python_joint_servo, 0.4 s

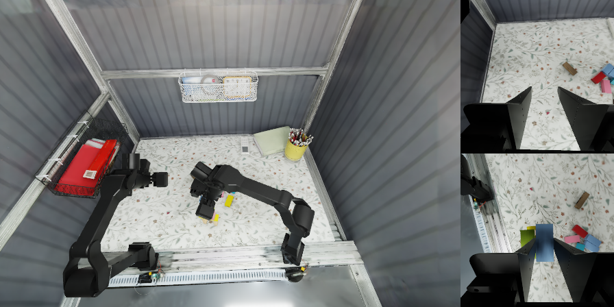R joints 59 99 92 -62 -5 -13, 190 44 196, 10 36 -93, 96 -28 0, 25. L joints -2 66 62 -51 0 0, 297 293 210, 57 -2 -82, -4 -100 0, 44. Camera -129 -53 892, 63 -1 -78, -4 -100 -2
right.servo_j([1.036, 1.723, 1.613, -1.089, -0.092, -0.233])
right.gripper.move(0.025)
left.servo_j([-0.032, 1.144, 1.080, -0.892, 0.002, 0.004])
left.gripper.move(0.044)

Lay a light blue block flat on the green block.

right.servo_j([1.117, 1.682, 1.586, -1.109, -0.081, -0.216])
right.gripper.move(0.020)
left.gripper.move(0.045)
